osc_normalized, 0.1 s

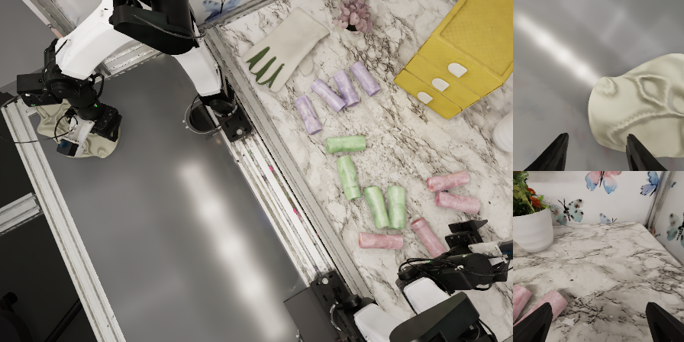R 365 -317 99, 96 -11 -27, -11 -99 1, 86. L -311 372 64, -18 -19 -97, -64 77 -3, 53. Camera -107 -64 881, 11 19 -98, 87 -49 0

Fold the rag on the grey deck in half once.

[0.000, 0.000, 0.000, 0.000, 0.000, 0.000, -1.00, 0.007, -0.005, -0.051, 0.000, 0.004, 0.002, -0.22]
